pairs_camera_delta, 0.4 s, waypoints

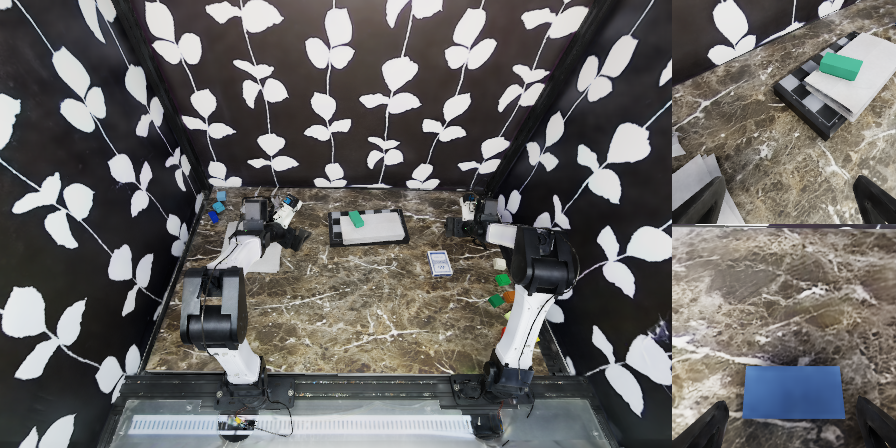R 452 5 1101, -3 -8 100, 100 -1 3, 92. L -125 10 937, 50 -13 86, 78 50 -38, 92. Camera 885, 2 -62 -79

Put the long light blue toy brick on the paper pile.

R: position x=+0 y=-11 z=+11 rotation rx=+1.9 ry=+0.0 rz=-0.2 grip=+1 | L: position x=+0 y=+1 z=+1 rotation rx=+0.1 ry=+0.0 rz=+0.3 grip=+1
